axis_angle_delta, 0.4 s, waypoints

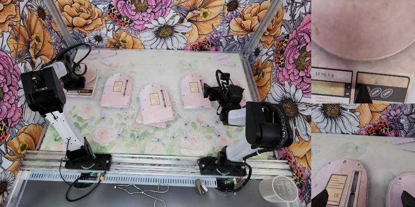R 388 -289 115, 94 19 -30, 18 -98 -5, 93. L 389 435 40, 24 2 -97, 10 -100 0, 0. Camera -167 -12 842, 51 2 -86, 4 -100 0

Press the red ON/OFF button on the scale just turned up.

right position: 0.0 0.0 0.0; rotation: 0.05 -0.89 0.45 0.1
left position: -0.5 -0.2 -1.1; rotation: 0.00 0.72 -0.69 0.7
